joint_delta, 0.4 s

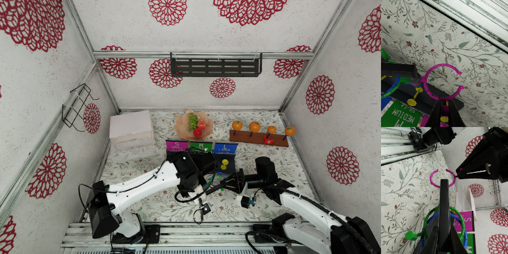R joints 22 61 22 2 -63 -98, 165 -74 157, 0 96 -28, 40 25 88, 13. L joints -61 85 78 -76 1 91, 137 61 181, 8 -11 -99, -46 88 -13, 9. Camera -115 75 894, 63 -1 -78, 0 -100 0

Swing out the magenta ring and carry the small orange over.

R503502502490500496487 L500497499498514499491
